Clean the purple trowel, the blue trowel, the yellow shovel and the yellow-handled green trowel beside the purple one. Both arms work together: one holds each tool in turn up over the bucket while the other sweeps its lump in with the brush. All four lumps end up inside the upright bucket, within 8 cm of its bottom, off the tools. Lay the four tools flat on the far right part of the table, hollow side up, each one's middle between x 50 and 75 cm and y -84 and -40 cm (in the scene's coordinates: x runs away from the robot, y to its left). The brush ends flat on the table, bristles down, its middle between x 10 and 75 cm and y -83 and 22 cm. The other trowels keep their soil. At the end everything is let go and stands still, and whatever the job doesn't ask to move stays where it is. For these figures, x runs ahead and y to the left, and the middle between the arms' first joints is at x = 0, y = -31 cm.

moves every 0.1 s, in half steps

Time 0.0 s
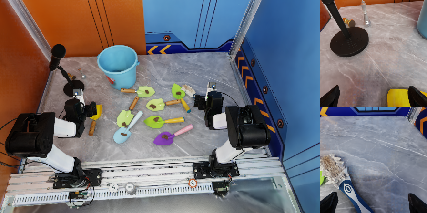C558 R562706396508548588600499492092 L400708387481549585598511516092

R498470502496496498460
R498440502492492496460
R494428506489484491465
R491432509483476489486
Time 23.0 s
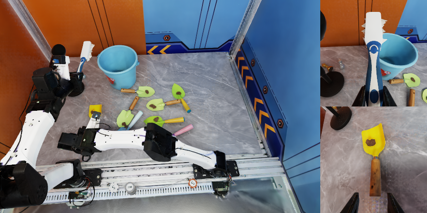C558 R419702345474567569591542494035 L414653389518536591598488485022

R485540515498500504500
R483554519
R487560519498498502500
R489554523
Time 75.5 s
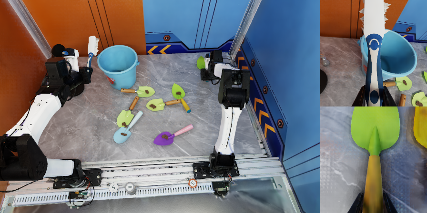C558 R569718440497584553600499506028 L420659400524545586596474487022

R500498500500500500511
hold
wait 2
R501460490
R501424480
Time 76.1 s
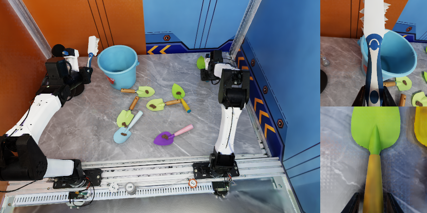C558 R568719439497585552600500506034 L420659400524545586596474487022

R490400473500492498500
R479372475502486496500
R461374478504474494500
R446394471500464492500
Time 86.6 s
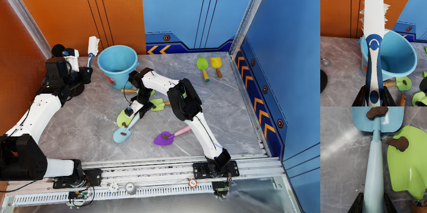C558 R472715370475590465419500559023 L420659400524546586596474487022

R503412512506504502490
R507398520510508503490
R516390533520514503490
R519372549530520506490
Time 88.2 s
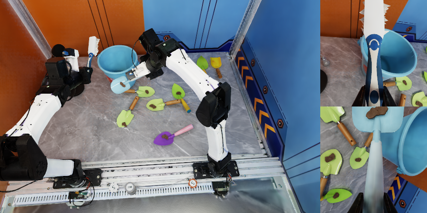C558 R483662399464585539456448573023 L420659400524546586596474487022

R526398592558542530490
R524396594560544532490
R522400598560544534490
R520400601562544536490
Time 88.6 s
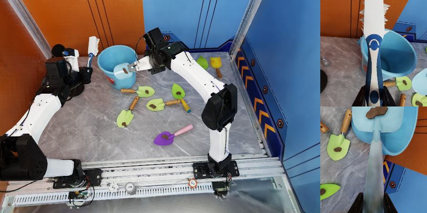C558 R487657409467573560472432568023 L420659400524546586596474487022

R518406605564544538490
R516408605564544540490
R504412602564542540490
R494414600562540542490
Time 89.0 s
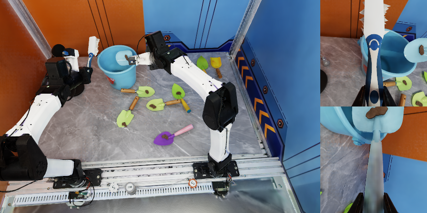C558 R488655421472557577489418557023 L420659400524546586596474487022

R476432593554534537490
R465460580544528531490
R466474562533522524490
R463464544529516522490
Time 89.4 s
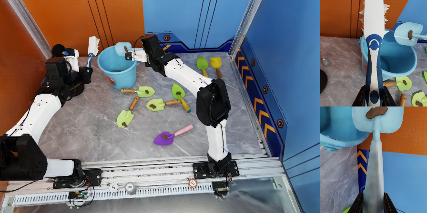C558 R485659430478548585498413549023 L420659400524546586596474487022

R464442532529510524490
R466428528531510524490
R470432526529508524490
R474442524525508522490
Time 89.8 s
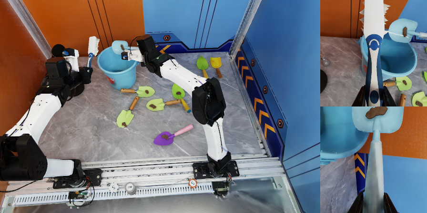C558 R480659432478544587501411545023 L420659400524546586596474487022

R477452523521508519490
R477452521521508517490
R477452521521508517490
R479450519521508517490
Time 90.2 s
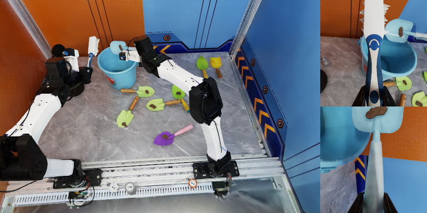C558 R478660433478544587501411545023 L420659400524546586596474487022

R485448517521508519490
R489446517521508519490
R491444515521508519490
R491444515521506517490
R491444515521506517490
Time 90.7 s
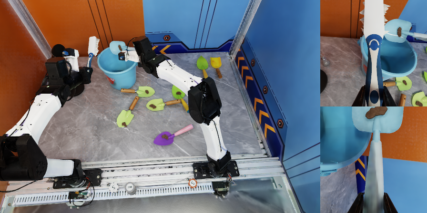C558 R477661433479543588501411545023 L420659400524546586596474487022

R491444515521506517490
R491446515519506517490
R493454514517504515490
R493464512513502513490
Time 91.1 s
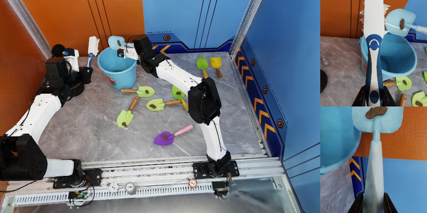C558 R476656434479537590507408539023 L420659400524546586596474487022

R496478508509502509490
R498488504504500504490
hold
hold
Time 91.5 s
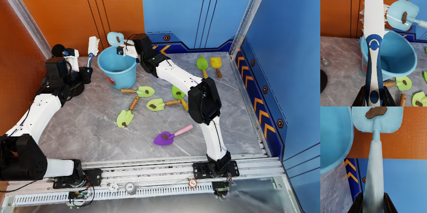C558 R476653435478534592510407536023 L420659400524546586596474487022

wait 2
L516492507503504516490
L531486514506508530490
R500504500 L545476521507512543490
R500506500 L544470527511514551490
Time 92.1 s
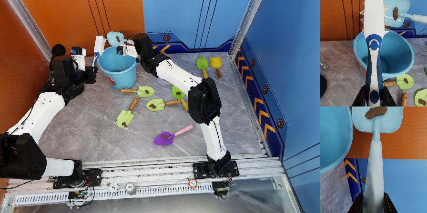C558 R476653435478533592510407536023 L427658401523546586597486482022

R500506498 L536470530511512553490
R500506498 L530478528509510553490
R500506500 L520490529505506542490
R502506500 L512500529504502530490
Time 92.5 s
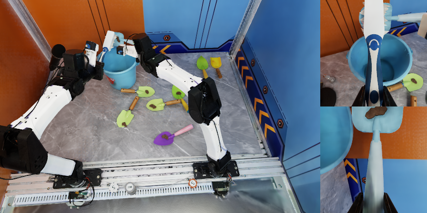C558 R476653435478533592510407536023 L434655405519547586596508475022

R502506500 L504508530503500520490
R502504500 L504508530501498512490
L504504532504498508490
L508496531506500504490
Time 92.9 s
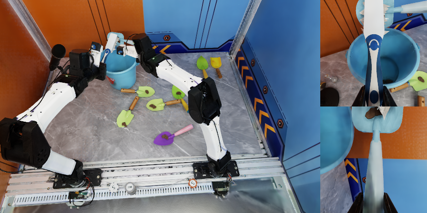C558 R476654435479534592509407537023 L434659408516550585596513475022

L506494526508500502490
L505494524508500502490
L503496522508500500490
R498498498 L501500522508500500490
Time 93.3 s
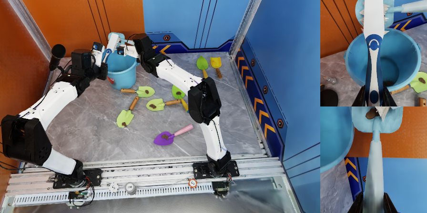C558 R477654436480534592509407537023 L435660409516550585596513474022

R496498498 L501506520508500500490
R494498496 L501512518506500500490
R492498496 L501516516506500500490
R492498496 L501520514
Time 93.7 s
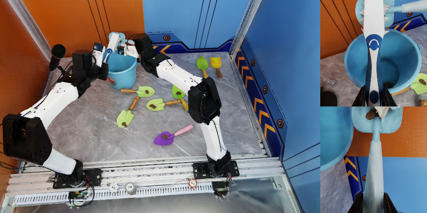C558 R477654436480534592509407537023 L435661410516548586596513474022

R492498496 L500528508
R492498496 L498534504
R492498496 L496542498
R492496496 L492548492
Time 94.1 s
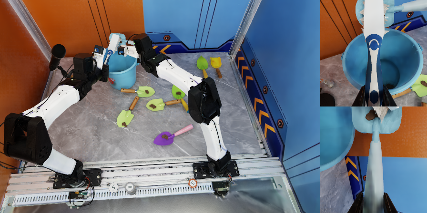C558 R477655436480535591509408538023 L436664410517546587596513475022

R492494498 L491550483
R494490498 L487548475496500504490
R494486500506500504490 L484546463494500504490
R498486502506500506490 L481546455492500504490
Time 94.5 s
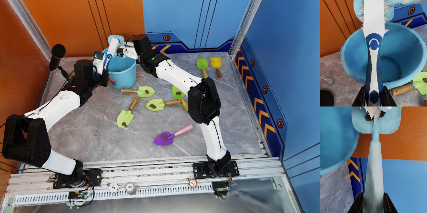C558 R475655435478536591507408538023 L434670407516545588596514476022

R504486506506502504490 L475534450492500502490
R512494507 L471514452
R516498507 L464488464497496488490
R518504503498506498490 L463470476497494476490
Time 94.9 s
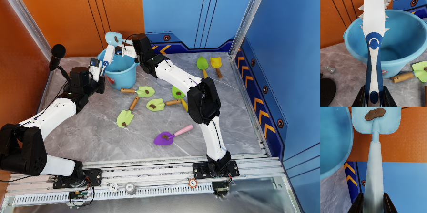C558 R474653435476532592510407535023 L429672401514547587597512478022

R516510501496506496490 L465452490496492462490
R514510499496504496490 L468444494495492454490
R512508499496504496490 L472434500495490448490
R512506499496504498490 L474422502497490444490
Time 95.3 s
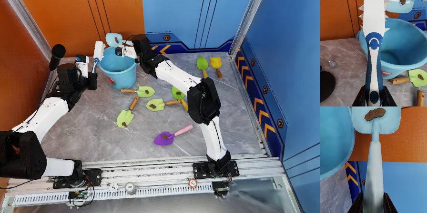C558 R474654435476533591509407536023 L422666400517547587599491485022

R510502501 L486438499499496458490
R508498500 L498458496500500472490
R508496500 L510476495499504486490
R506494502 L510482495500504492490
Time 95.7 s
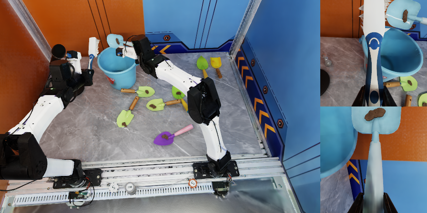C558 R475655435477535591509408538023 L420663400521546586597478488022

R504492502 L506478498502502494490
R502492502 L504474498504502496490
R500492500 L504476500504502498490
R498492500 L502480500
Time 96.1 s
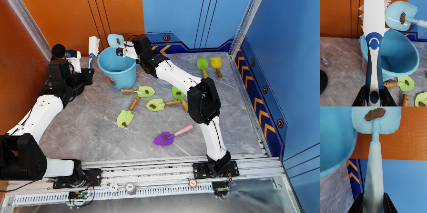C558 R475655435478535591509408538023 L421660400522545587596477487022

R500492500 L500490500
R498492500
R498492500
R500492500
